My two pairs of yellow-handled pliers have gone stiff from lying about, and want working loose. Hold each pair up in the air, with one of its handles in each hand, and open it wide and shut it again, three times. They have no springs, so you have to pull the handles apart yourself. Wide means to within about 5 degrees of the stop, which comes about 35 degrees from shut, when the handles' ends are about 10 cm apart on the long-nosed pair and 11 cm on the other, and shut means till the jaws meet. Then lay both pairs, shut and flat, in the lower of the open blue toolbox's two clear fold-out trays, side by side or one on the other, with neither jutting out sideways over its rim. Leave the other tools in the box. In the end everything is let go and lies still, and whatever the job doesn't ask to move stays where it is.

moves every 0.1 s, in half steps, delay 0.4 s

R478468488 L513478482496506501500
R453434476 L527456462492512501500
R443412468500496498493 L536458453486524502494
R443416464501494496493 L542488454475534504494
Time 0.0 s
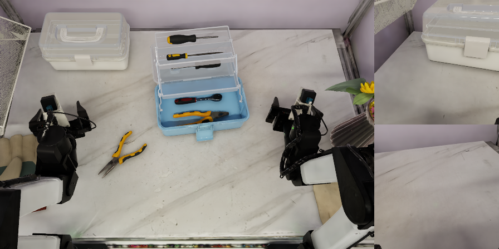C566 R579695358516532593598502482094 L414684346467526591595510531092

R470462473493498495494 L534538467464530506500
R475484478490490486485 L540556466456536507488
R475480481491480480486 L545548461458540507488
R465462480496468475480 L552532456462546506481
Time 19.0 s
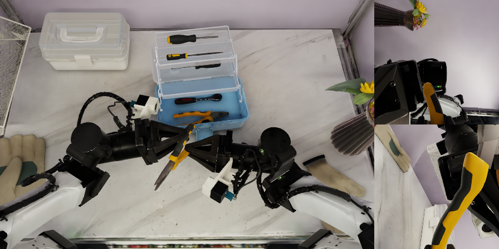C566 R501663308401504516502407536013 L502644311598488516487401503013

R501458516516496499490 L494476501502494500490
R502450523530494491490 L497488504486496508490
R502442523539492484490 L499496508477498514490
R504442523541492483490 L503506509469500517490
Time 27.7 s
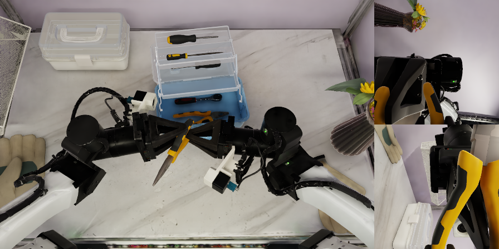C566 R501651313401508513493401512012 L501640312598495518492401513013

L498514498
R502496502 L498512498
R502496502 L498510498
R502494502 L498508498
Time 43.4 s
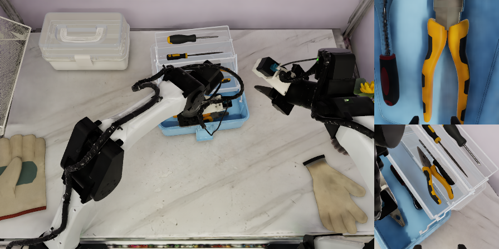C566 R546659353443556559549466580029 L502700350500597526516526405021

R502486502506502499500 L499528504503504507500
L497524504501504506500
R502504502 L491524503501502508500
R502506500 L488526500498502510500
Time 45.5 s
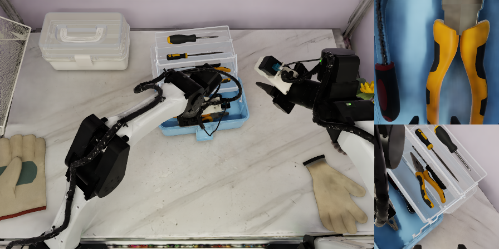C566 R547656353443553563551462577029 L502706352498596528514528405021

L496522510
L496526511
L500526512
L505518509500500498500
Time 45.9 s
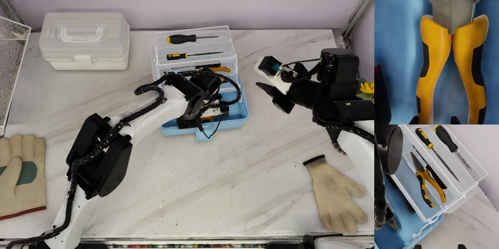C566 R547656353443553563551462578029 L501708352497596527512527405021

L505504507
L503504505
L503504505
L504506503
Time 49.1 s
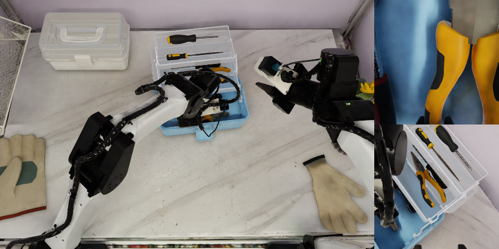C566 R547656353443553563551462578029 L501710355497596529513529405012

L503448507505500497490
L506450511507500495490
L510450514509500493490
L510452514509500493490
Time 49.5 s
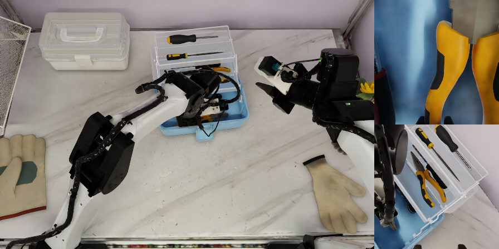C566 R547656353443553563551462578029 L500709353495596526512526404012

L510454514509500493490
L510456514509500493490
L508462512507500493490
L505468507507500495490
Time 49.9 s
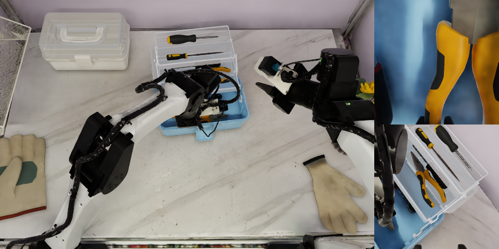C566 R547656353443553563551463578029 L500709353495597525512526404012

L503472505505500497490
L504474503
L501480504
L502488502
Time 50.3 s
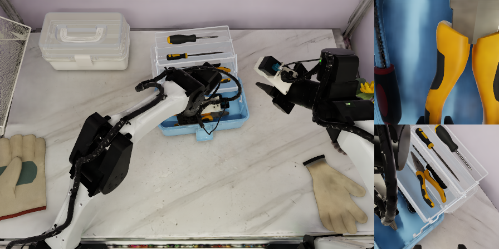C566 R547656353443553563551463578029 L501706354496596527512527405012

hold
hold
hold
hold
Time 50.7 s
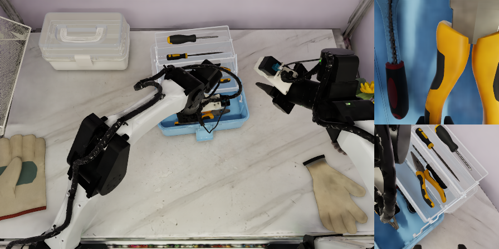C566 R547656353443553563551463578029 L501703354498596529513529405012

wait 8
R489500472 L498480500
R477498443 L498458500
R475498433 L498450500
R476490429502502502500 L497440495
R479492432499506506500 L493436491
R485502445497506506500 L492446488495500503490
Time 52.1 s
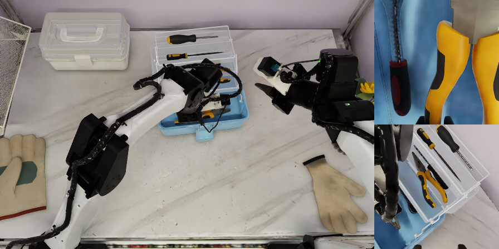C566 R543657348442554561549464579029 L502699355498596529513529405012

R484502449489506514500 L491464490493496495490
R484500451486506524500 L492488488490494486490
R477500443480502531500 L492498485487494480490
R470496438479500537500 L492492488489490472490
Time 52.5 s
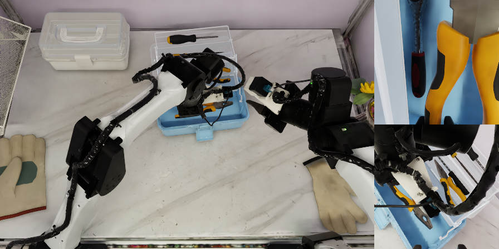C566 R538656337438552559548465580029 L502689356499595531513531406012

R465486443481498539500 L495476491489488460490
R463484445483496542500 L500466490490486450490
R462482449483496542500 L499460482487486443490
R463480453482496544500 L502458476488486441490
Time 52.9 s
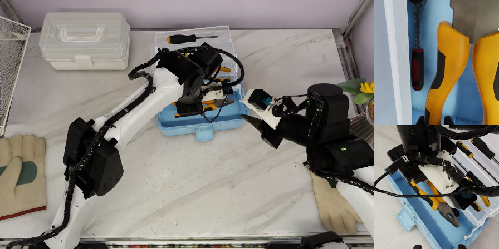C566 R535657329433550555552478583029 L501689353503597525516524404012

R463478457482496544500 L503454472486488439490
R464476461482496544500 L505454468486488437490
R463476465484496544500 L504452464484490436490
R463472467484498544500 L502448462485490435490
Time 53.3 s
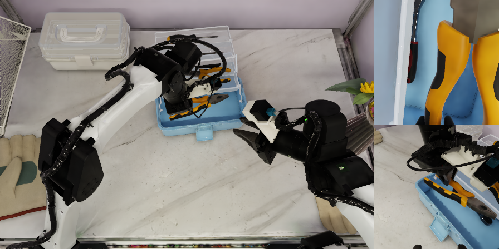C566 R529658319422541547552500586029 L496684349524595519529512405012

R464470472484498544500 L501444460487490435490
R466466476486498544500 L501442458487492435490
R467464482486498544500 L501438458487492435490
R467464482488500547500 L501438458485494433490
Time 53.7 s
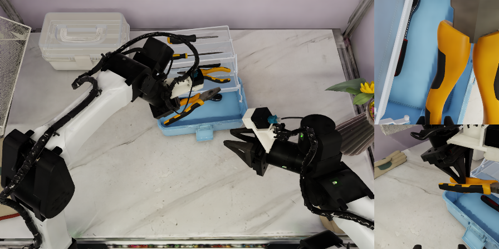C566 R523658313415532541548518586029 L493679344543589516536499407012

R468462486488500547500 L500438455485494433490
R469462491488500547500 L500438453485496433490
R472458499488502547500 L502436454487496433490
R473456502488504549500 L503434456487496433490
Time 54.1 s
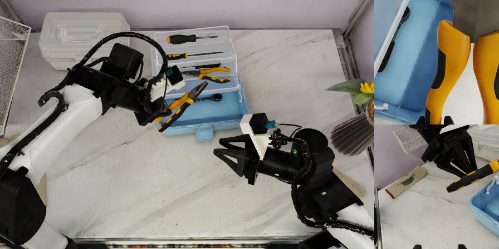C566 R517657308409520535540536584029 L488672337564576515542482411012

R475454504490504549500 L503434458487498433490
R477450506490506549500 L505434460487498433490
R478442510497508544500 L506438465489498433490
R482442511502508537500 L508438465489498435490
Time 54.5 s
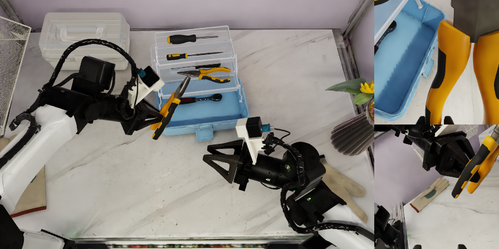C566 R510658305405506529527555579029 L485664328582555516541462417012

R494448513505510529500 L510446479494502450490
R496454513506510523500 L513446484498504453490
R491458515505510521500 L515448484500504453490
R490462512505508519500 L512460480499504459490
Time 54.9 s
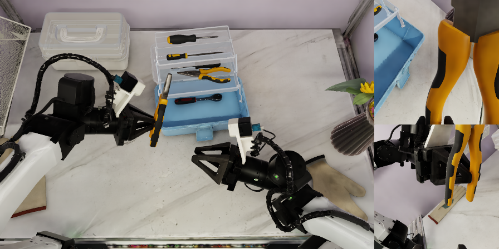C566 R505657304404495528518565574029 L484660323592536518536447423012

R495464515506510515500 L515460486502504466490
R504462515508510514500 L517454495507502471490
R508462514508510512500 L519460497508502475490
R506466511508508512500 L523472496506500479490
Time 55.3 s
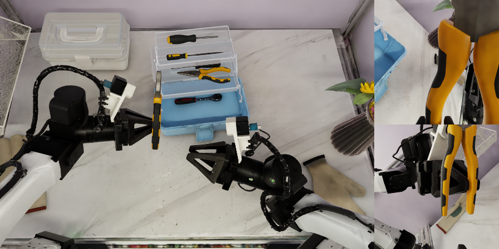C566 R502656305405490528514567573029 L485657320596519519527435429012

R506468511509508510500 L522480500505498481490
R506468511509508510500 L515490505505496485490
R506474511507508507500 L507496507504496489490
R505482507505506505500 L503498507505496493490
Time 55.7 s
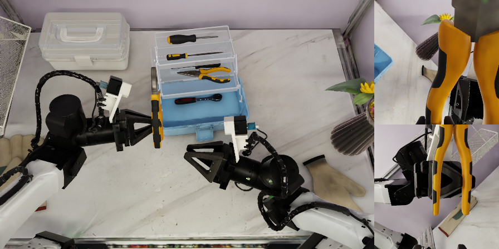C566 R502655305405488529514568572030 L487652320598508520520433429012

R504490503 L501500504507498495490
R504494501 L502504502505500497490
L502506500
L502506500
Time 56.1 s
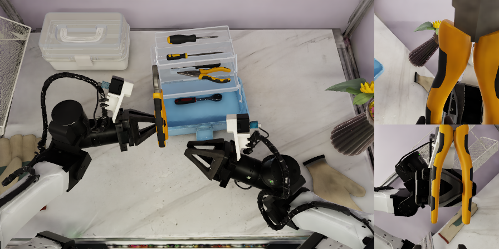C566 R502651306406484532514566574030 L489650320598503521517431430012

hold
L502496500
L500496500
hold
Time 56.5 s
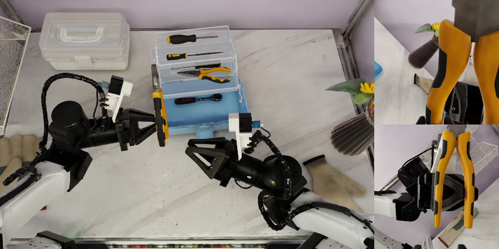C566 R502650307407483532514565574030 L489651321598502521517431430012

hold
hold
hold
hold
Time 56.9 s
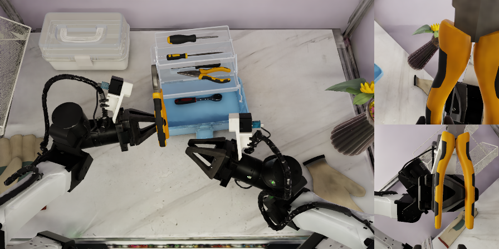C566 R502650307407483532514565574030 L489650321598501521516433428012

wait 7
R472504509492492497500
R451504516487486496500
R448504520487486496500
R449504516487490496500
R456504511489494496500
R459502513490496498500
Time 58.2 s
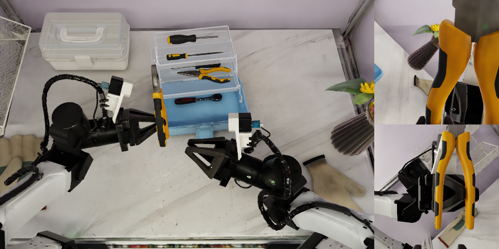C566 R499650309406484530512566574030 L489650321598501521516432428012

R463502514492498499500
R469506513494502499500
R472504511
R478502510
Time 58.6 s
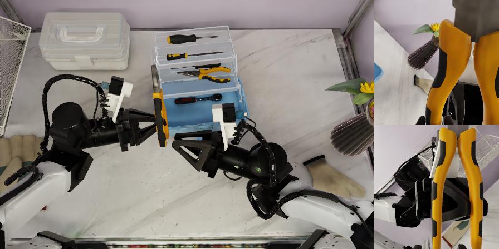C566 R494649310405485526510567573030 L489651321598501521516432428012

R478494512498502502500
R476486512499502504500
R478488508
R485496508
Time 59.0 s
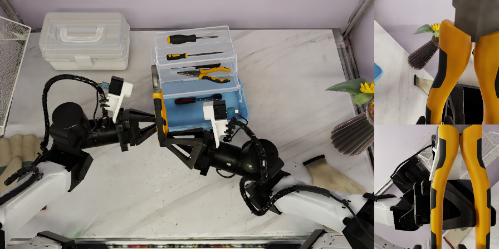C566 R490649311405486526510568572030 L489651321598501521516432428012

R489500506
R491502507
R491502507
R491502505
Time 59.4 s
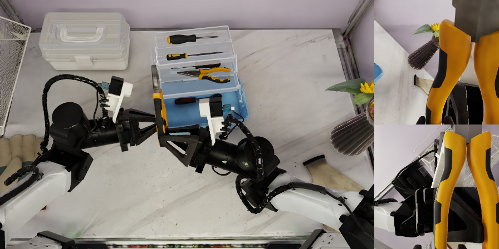C566 R488647311405484526509568573030 L489651321598501521516432428012

R491500505
R495498503
hold
hold
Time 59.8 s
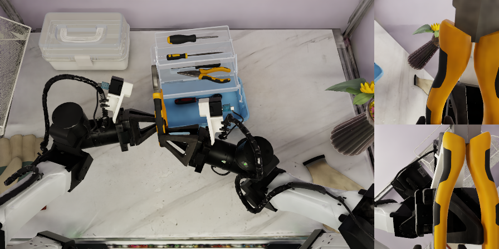C566 R488648312405485527510568573030 L489651321598501521516432428012

hold
hold
R500502498500500500471
R500502498500500500471
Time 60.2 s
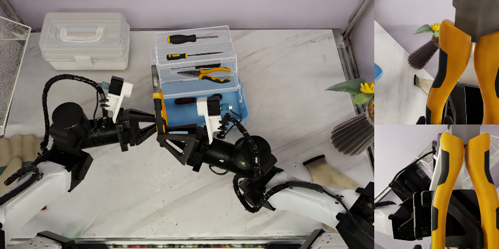C566 R487647312405484527510568572030 L489651321598501521516432428012

R500500498500500500487
R500500500502500500492
R500500500502500500492
R500502500502500500492
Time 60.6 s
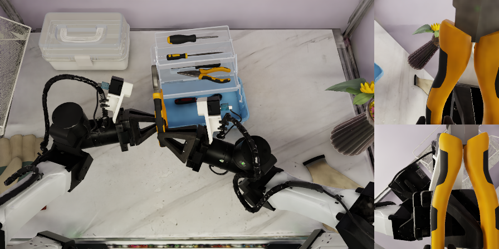C566 R487647312405484527509569572009 L489651321598501521516432428012

L500498500500500500514
L500498498500500500507
L500498500500500500505
R503490496
R503492496
R503492496
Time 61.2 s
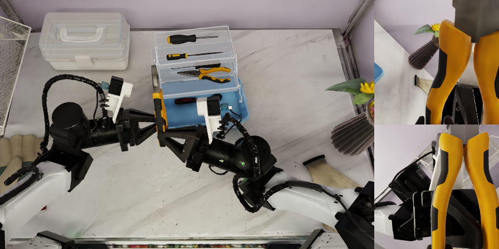C566 R487649312405485527510569571009 L489651321598501522517432428021

R503492496
R502492498 L506498499
R503492496 L510498500
R502492498 L510498500
R502494498 L510498500
R502494498 L508498499500500500482
R502494498 L508498501500500500482
L507498497500502500489
